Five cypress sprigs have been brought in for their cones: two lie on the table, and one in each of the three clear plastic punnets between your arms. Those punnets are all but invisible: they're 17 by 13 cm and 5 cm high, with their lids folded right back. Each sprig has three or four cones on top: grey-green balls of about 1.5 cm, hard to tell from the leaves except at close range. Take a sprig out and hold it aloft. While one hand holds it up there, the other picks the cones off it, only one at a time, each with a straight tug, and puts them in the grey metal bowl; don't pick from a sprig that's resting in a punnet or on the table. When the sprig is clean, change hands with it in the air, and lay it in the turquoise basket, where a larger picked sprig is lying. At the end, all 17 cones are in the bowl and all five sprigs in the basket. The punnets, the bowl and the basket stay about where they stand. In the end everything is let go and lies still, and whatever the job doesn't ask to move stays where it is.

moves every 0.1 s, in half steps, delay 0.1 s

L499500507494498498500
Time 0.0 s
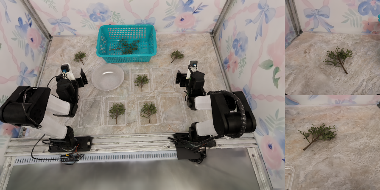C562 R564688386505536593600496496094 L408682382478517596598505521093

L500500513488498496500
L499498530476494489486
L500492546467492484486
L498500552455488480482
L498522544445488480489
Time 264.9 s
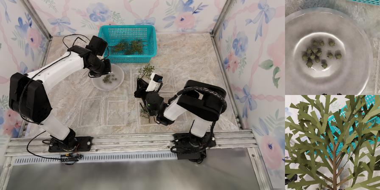C562 R496676365463507593573564524007 L454683379514593535598483507012

L522550537518526499490
L523550536517522498490
L521548529514518498490
L520538523512514497490
L518528522512512497490
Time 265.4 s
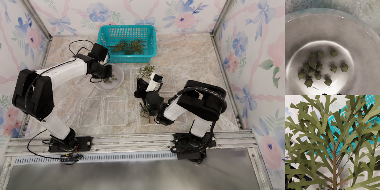C562 R496676365463507593573564524007 L455693381515591538599485496012

L518522522510512497490
L516522518510510497490
L515524514507510498490
L514524511507510498490
L513518510505508497490
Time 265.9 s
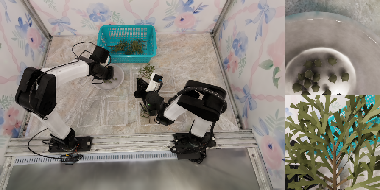C562 R496676365463507593573564524007 L456697384516590540599486492012

L513518510505508497490
L514520508505508497490
L512518507504508498490
L511516506504506498490
L509510505504506498490
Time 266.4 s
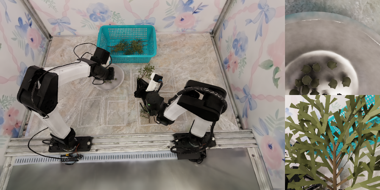C562 R496676365463507593573564524007 L456699384516590541599486491012

L509506505505506497490
L510506503502506497490
L510506503502506497490
L510504503
L509504502
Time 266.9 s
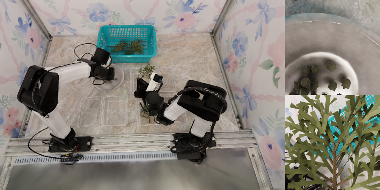C562 R496676365463507593573564524007 L457700385517589542598486489012

L506504499
L503502500
hold
hold
hold
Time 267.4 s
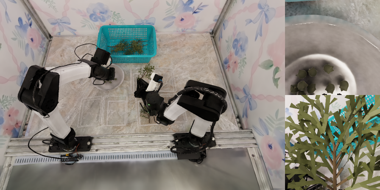C562 R496676365463507593573564524007 L457700385518589542598485488012

hold
L501500498500498500514
L500500497500498500513
L498502499500498500511
hold
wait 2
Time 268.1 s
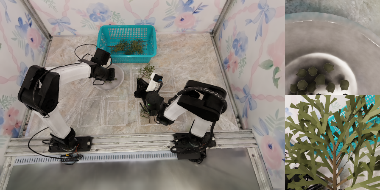C562 R496676365463507593573564524007 L457701385518589542598486488024

L500482500501506498500
L500466497502512497500
L499424492505526497505
L495384486509538495505
L500346487515546491506
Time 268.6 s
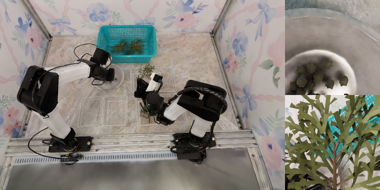C562 R496676365463507593573564524007 L457699383521590539597485482027

L505330487517552491500
L521346473515558491506
L530370458508560493505
L546390445505560494508
L559398437505560494506
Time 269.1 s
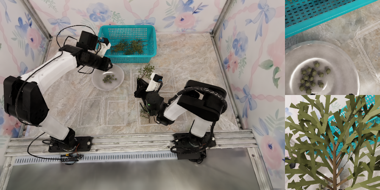C562 R496676365463507593573564524007 L459672383538584540587483454037

L571408436508556493509
L579416435509552492506
L571428441509546492500
L569432445509540492507
L569432450509538492507
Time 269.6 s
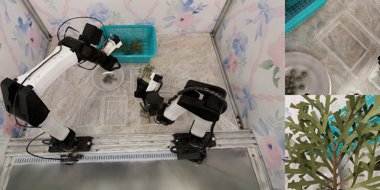C562 R496676365463507593573564524007 L472660374550582529569482430048

L571434451509538492500
L577444456509538492505
L581462462508538493505
L569476467504532495500
L568500482502524497500
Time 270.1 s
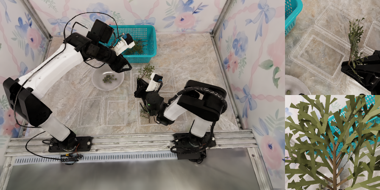C562 R496676365463507593573564524007 L487652367559578521551485416058

L564516497504516495500
L549514503504512495500
L546518513505508494500
L540520516505504494500
L536520516505502494500
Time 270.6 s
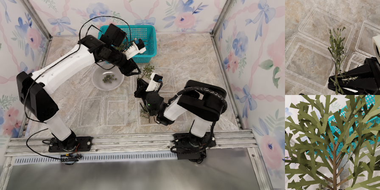C562 R496676365463507593573564524007 L497657366560578516544484411058

L533524513
L529520512
L525514514
L520510510
L518508509
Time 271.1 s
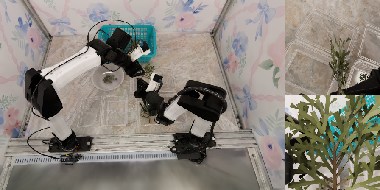C562 R496676365463507593573564524007 L502662368561577516543485411058

L517508508
L517510508
L515510507
L513508505
L512508504
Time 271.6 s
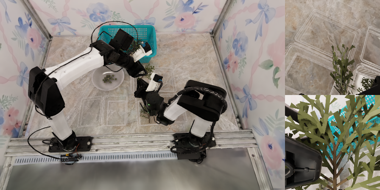C562 R496676365463507593573564524007 L504664369562577517543485411058

L510504503
L507502501
L506500499
L506500499
L504500501
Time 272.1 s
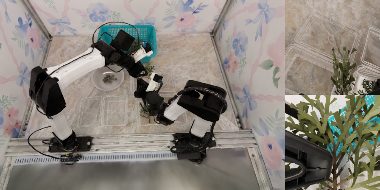C562 R496676365463507593573564524007 L505665370562577517543485411058

L504500501
hold
hold
hold
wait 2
L500498500500500500460
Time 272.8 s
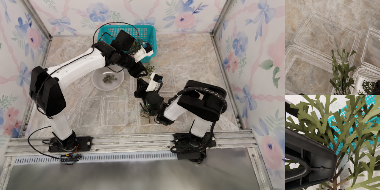C562 R496676365463507593573564524007 L505665370562577517543485411058

L500498500500500500460
L500498500500500500461
L496498505502498501481
L496498505502500501484
L496498505503502502484
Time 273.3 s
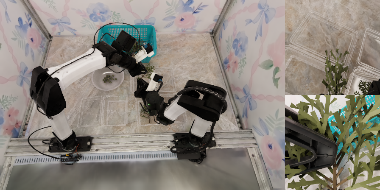C562 R496676366463507593573564524007 L506665368563576515543483411017

L496498505503502502485
R500500500500500500539 L496498505
R500500500500500500540 L496498505
R500500500500500500527 L498496503
L501492498
L502488497
